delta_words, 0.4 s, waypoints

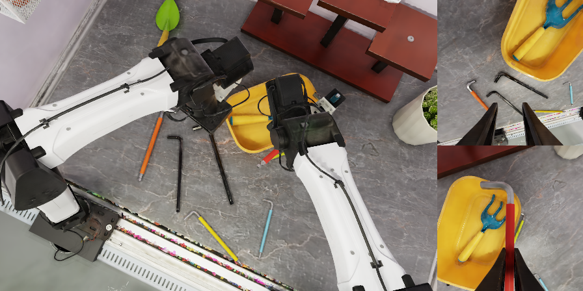R 183 632 160, 32 91 26, 65 -2 -76, 13. L -19 613 191, 11 99 0, 76 -8 -64, 42. Camera 752, 1 98 20, 100 -1 0

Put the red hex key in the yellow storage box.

R left 22 down 8 away 58 tipaway 2 cw 1 tipright 2 close 13 L left 62 down 53 near 15 tipnear 3 ccw 25 tipleft 8 open 1
